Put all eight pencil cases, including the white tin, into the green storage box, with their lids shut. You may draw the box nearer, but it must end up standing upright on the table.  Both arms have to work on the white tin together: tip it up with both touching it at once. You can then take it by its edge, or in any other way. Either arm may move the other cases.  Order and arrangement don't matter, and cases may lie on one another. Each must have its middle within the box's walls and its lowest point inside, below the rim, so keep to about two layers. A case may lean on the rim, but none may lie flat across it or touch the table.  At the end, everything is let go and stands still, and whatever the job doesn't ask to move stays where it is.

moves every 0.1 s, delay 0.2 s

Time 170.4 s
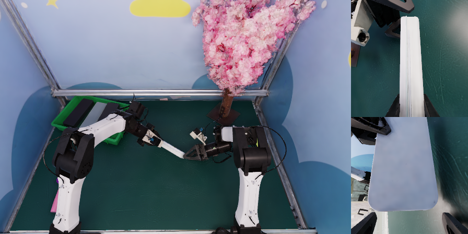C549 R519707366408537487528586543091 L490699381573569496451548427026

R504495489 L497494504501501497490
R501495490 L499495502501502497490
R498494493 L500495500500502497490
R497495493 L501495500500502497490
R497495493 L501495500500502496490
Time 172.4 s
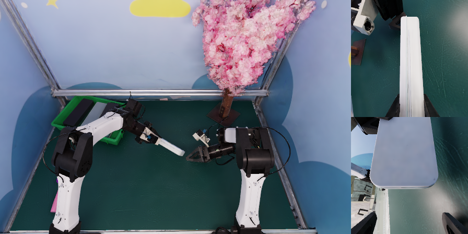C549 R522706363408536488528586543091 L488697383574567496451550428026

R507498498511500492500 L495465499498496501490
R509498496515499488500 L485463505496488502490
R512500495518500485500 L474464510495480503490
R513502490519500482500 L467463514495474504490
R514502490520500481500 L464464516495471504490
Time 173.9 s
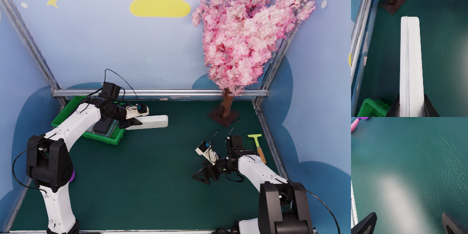C549 R531697345430569518551531580091 L467675395562573530513528405026

R515500498517503485500 L464482518497468499490
R513500501514503488500 L464485517498468498490
R510502507509503491500 L464490518497468498490
R507503509506503494500 L464492518498468498490
R505503510504503495500 L464494518497468498490
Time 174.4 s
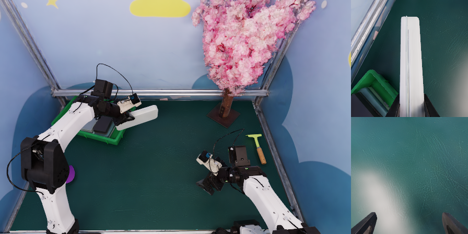C549 R534696339440573533554507584091 L457674400551575542545518413026

R505502510504503496500 L463495517497468498490
R504501510504502496500 L463496518497468498490
R504500510504502497500 L463498519498468498490
R503500509503502497500 L464498520499469497490
R502501506502502498500 L467499520500471498490
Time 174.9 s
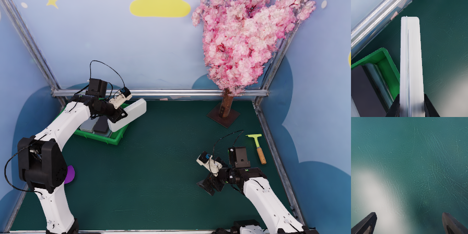C549 R535696340443574535555503583091 L447675404539578549572507431026

R501501504 L471500518501475499490
R501501502 L475502517502478499490
L477502516503481500490
L478502515503483501490
L478504514502485501490
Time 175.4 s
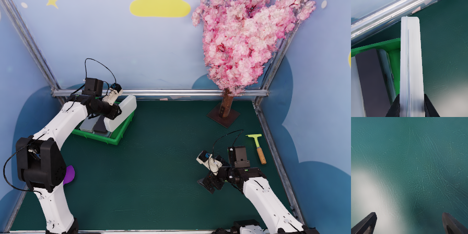C549 R536696342445575538556499583091 L440675408529578555588501453026

L479506512502486501490
L480505512502487502490
L483504510503488502490
L485505508503489502490
L487505507502491502490
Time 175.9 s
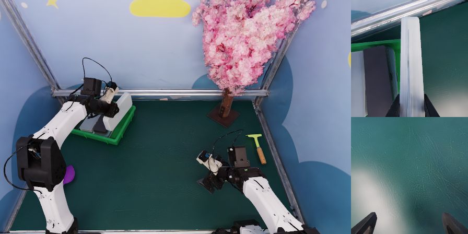C549 R536696342445575538556499583092 L436676411524578558593498464026

L487505505502492503490
L488503506503493504490
L488503506503494504490
L488503505503495504490
L489503505502495504490
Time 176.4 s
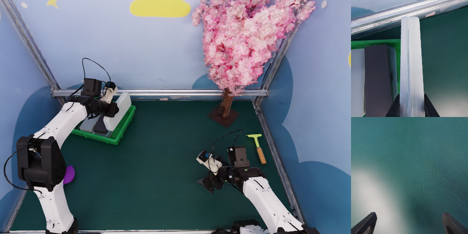C549 R536696342445575538556499583092 L436676411523577559595496468026

L490502504502496504490
L492499503502497503490
L495499502
L497499500
L499497500
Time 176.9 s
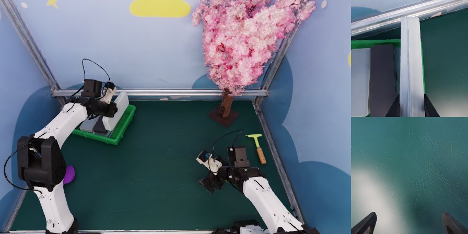C549 R536696342445575538556500583092 L433677412518577561596500472026

L500498500
L501498499
L501498499
L501498499
L501498499
L501498499
L501498499
L501498500
L500498500
L496504503502499499490
L492510506503499499490
L494524506
L498532506
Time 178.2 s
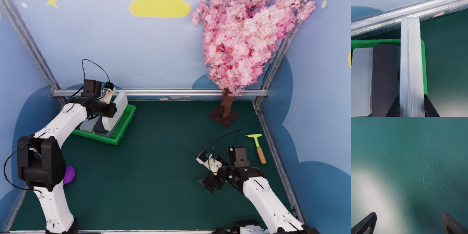C549 R536696342445575537556500583092 L432679413517577562596500473026

L503524506
L505523506
L506522508
L506525505
L506527504499501500490
